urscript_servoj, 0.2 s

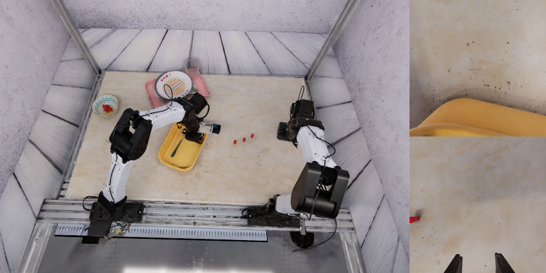R joints -11 80 55 -40 0 -1, 316 -367 121, 41 -8 -91, -18 -98 0, 29. L joints -38 127 95 -48 17 59, 333 -10 32, -5 -33 -94, -99 13 0, 34. Camera -165 -37 951, 48 1 -87, 3 -100 1
servoj([-0.1885, 1.3987, 0.9552, -0.7036, 0.0082, -0.0214]) # right
rq_move(168) # right
servoj([-0.6580, 2.2204, 1.6529, -0.8367, 0.3025, 1.0284]) # left
rq_move(156) # left

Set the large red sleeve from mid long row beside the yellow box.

rq_move(167) # right
servoj([-0.6574, 2.2214, 1.6399, -0.8144, 0.3042, 1.0280]) # left
rq_move(153) # left
